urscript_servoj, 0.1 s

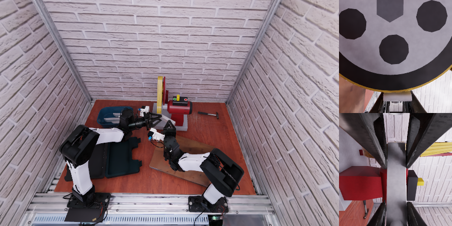R joints 48 90 34 56 47 -90, 357 -91 213, 100 2 -1, 1 0 100, 27. L joints -28 110 59 49 42 -89, 397 -33 213, 34 -94 -1, 2 -1 100, 27. Camera -132 -80 887, 65 -1 -76, 2 -100 3
servoj([0.8432, 1.5703, 0.5910, 0.9837, 0.8199, -1.5628]) # right
rq_move(178) # right
servoj([-0.4827, 1.9137, 1.0301, 0.8553, 0.7365, -1.5521]) # left
rq_move(178) # left

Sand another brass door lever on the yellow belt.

servoj([0.9205, 1.5258, 0.5605, 0.9670, 0.9258, -1.5711]) # right
rq_move(255) # right
servoj([-0.4944, 1.8682, 0.9606, 0.8955, 0.7509, -1.5658]) # left
rq_move(68) # left
